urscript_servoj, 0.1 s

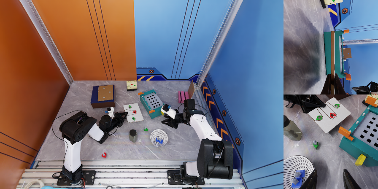R joints -4 80 51 -39 -45 -60, 300 -206 132, 33 69 -65, 91 -42 1, 43. L joints -29 118 33 76 12 -81, 382 51 67, 74 -65 -16, 3 -21 98, 5. Camera -134 -58 879, 65 0 -76, 0 -100 0
servoj([-0.0647, 1.3998, 0.8949, -0.6742, -0.7928, -1.0457]) # right
rq_move(136) # right
servoj([-0.5136, 2.0587, 0.5756, 1.3217, 0.2073, -1.4076]) # left
rq_move(241) # left

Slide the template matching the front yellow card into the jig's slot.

rq_move(134) # right
servoj([-0.5509, 2.0801, 0.6137, 1.4113, 0.0570, -1.5111]) # left
rq_move(255) # left
